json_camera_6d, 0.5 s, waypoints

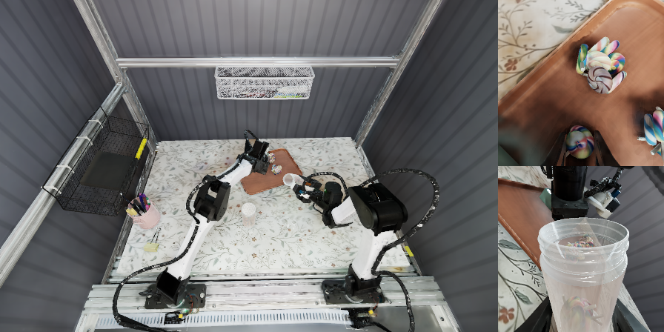R 217 72 963, -57 -48 67, 45 -86 -24, 54. L 63 0 1103, 27 6 96, 90 34 -27, 24. Camera 876, 0 -63 -78
{"right": {"position": [0.217, 0.072, 0.963], "rotation": [-0.687, -0.166, -0.708, 0.452, -0.860, -0.236], "gripper": 0.054}, "left": {"position": [0.063, 0.000, 1.103], "rotation": [0.341, -0.939, -0.035, 0.901, 0.337, -0.273], "gripper": 0.024}}

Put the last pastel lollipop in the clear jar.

{"right": {"position": [0.217, 0.072, 0.963], "rotation": [-0.687, -0.166, -0.708, 0.452, -0.860, -0.237], "gripper": 0.041}, "left": {"position": [0.114, 0.020, 0.902], "rotation": [0.581, -0.788, -0.204, 0.635, 0.596, -0.491], "gripper": 0.019}}
